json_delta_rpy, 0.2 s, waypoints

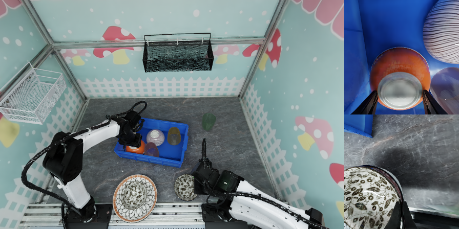R 98 -197 79, 27 21 -94, 1 -98 -21, 3. L 327 141 69, 17 -4 -99, -21 -98 0, 61. Camera -129 -76 880, 63 0 -77, -1 -100 -1

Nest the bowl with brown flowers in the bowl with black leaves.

{"right": {"position": {"x": -0.4, "y": -0.3, "z": 9.6}, "rotation": {"roll": 0.0, "pitch": 0.2, "yaw": -0.3}, "grip": 0.00}, "left": {"position": {"x": 2.3, "y": -1.3, "z": 20.5}, "rotation": {"roll": -1.8, "pitch": -3.3, "yaw": 0.2}, "grip": 0.72}}
